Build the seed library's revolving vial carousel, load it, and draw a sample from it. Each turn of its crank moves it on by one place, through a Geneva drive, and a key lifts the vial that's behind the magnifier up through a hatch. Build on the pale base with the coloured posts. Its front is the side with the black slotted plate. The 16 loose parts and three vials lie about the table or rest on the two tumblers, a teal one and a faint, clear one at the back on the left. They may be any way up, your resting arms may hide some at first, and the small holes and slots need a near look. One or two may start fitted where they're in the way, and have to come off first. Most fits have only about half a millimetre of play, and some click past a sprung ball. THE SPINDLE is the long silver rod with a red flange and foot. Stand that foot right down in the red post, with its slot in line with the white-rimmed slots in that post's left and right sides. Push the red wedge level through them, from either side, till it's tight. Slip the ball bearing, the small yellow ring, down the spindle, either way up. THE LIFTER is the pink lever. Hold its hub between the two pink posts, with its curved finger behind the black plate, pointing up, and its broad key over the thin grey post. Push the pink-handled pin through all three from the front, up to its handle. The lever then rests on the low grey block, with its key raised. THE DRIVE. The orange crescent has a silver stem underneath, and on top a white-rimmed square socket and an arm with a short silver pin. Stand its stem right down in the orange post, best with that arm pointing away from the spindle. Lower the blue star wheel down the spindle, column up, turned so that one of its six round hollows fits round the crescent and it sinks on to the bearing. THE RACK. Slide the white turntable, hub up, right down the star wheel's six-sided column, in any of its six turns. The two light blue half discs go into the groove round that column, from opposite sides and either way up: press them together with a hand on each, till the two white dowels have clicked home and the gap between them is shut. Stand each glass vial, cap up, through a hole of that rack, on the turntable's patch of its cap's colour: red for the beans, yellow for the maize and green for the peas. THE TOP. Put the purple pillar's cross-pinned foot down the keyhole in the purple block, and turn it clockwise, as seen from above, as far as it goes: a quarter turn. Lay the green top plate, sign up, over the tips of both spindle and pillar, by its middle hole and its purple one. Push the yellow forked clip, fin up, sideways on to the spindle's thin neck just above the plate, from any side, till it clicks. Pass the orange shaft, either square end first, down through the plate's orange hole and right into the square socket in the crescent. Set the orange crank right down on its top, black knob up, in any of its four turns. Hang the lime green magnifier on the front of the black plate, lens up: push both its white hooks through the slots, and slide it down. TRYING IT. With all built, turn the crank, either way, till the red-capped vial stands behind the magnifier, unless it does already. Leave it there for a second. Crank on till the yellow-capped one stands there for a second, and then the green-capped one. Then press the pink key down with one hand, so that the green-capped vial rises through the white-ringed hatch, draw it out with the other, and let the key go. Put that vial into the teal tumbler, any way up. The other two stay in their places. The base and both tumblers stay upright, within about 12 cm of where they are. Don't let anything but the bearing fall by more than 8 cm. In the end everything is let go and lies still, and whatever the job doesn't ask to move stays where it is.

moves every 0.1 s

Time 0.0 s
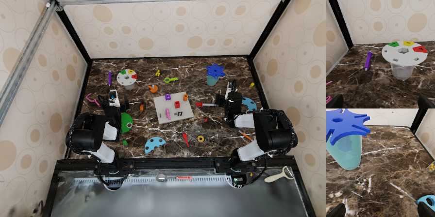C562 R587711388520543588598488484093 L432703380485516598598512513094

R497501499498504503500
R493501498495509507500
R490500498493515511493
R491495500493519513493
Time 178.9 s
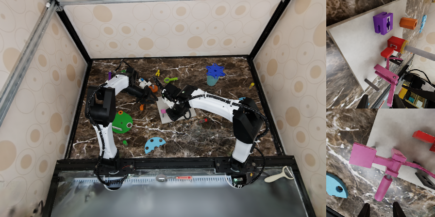C562 R508708348482598507579510561033 L486708374577562489563423507031

R480480504505470502512 L495502533507487527500
R480480506505470502508 L495500532508487527500
R481482505506470502512 L494499533509487527506
R481483506506470502508 L494500532508486527506
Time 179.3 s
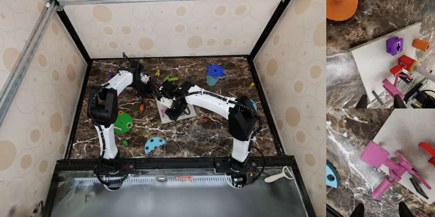C562 R508707349488599504560504580048 L486708383560580500580440509035

R481485505506470502512 L492502532508486528505
R480486506506470502508 L491506531507485528500
R480488506506470502512 L490512529505485529500
R480489506505471501508 L488516528504484529500
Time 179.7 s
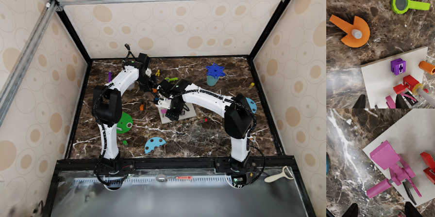C562 R509708350494600503537500593063 L486706392538591513591460512038

R480490506505471502512 L488514527504485528505
R479490505505473502508 L487511525504486526505
R480489503505478504505 L488509519504488522500
R479489504505480504508 L488509515503489519500
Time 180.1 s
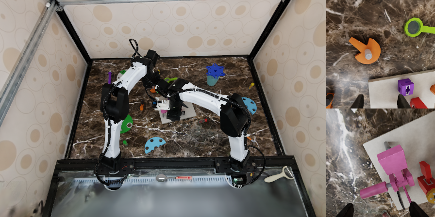C562 R510709352499600503515497599074 L486708399517596520596479520042

R479489504504482505508 L489509512502490517500
R478489504504483505500 L491508512503491515500
R478490503504485506500 L492508511503492514500
R478490503504483505506 L493507510503492514500
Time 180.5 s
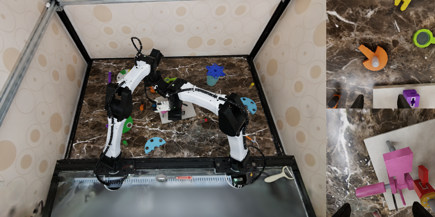C562 R511710353502600505501495600081 L484709403505597522596489525042

R477491504504480504506 L494506512503493514500
R477491503504482504506 L494506508502494511500
R477491502504484505500 L494507504501495508500
R478489500503489506500 L493507501501496506500
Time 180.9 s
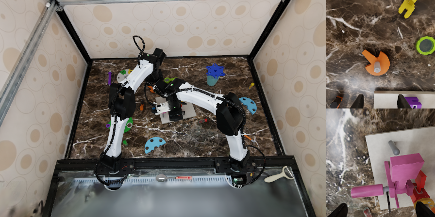C562 R511711354505600506486495599088 L484709405498597523596495527042

R477488500503492508500 L495506502502496505500
R476488499502495508500 L496506503502497505500
R476488499502496509500 L497506503502497504500
R476488499502497509500 L498506502501498504500
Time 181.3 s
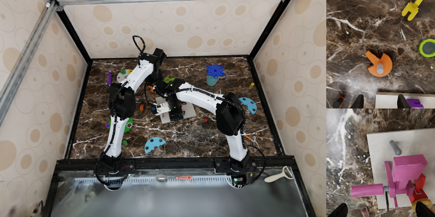C562 R511711355505600506483495598088 L483709405495597524596497529042

R476488499502497509500 L499506502
R479489500502498508500 L500506501
R484493500501499506500 L500503501
R491496500501499504500
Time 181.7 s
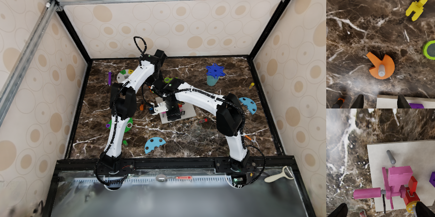C562 R506708354500600508481492598088 L483711405492597524595500530042

R496498500
R498499500
hold
hold
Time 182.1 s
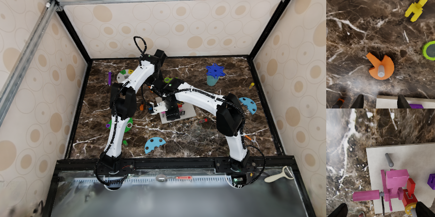C562 R505708355499600509481491598088 L483711405493597525595500530042

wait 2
R503504499
R505507499499498500500
R507509498
R508508499499498500500
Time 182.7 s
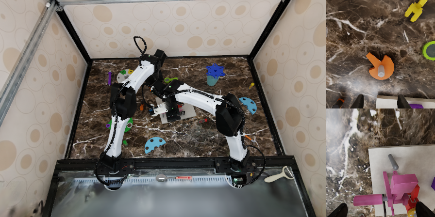C562 R506711354499600507479493597088 L483711405493597525595500530042

R505503500
R504502501
R503502501
R504504500
